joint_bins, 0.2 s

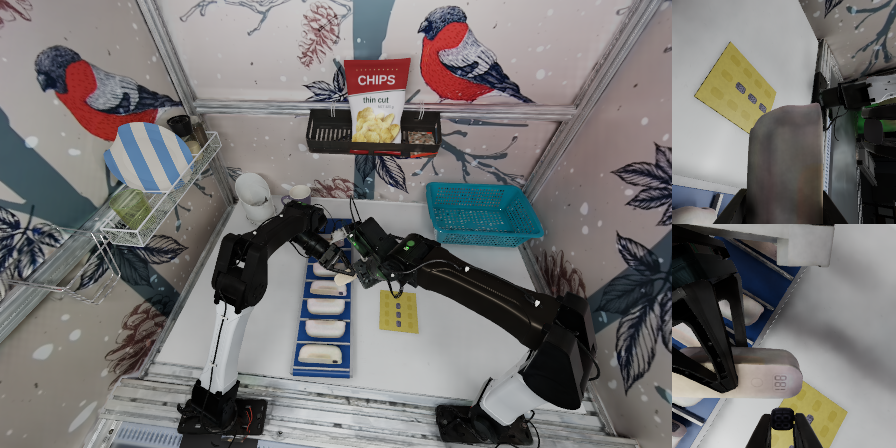R joints 48 92 82 -50 19 12, 307 -50 193, 54 13 -83, 47 -87 17, 12. L joints -23 132 113 -82 64 38, 326 3 138, -44 -79 -43, -55 -15 82, 38. Camera -102 9 802, 68 4 -73, 3 -100 -3

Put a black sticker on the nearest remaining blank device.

127 131 126 134 127 130 20 128 128 128 128 128 128 75
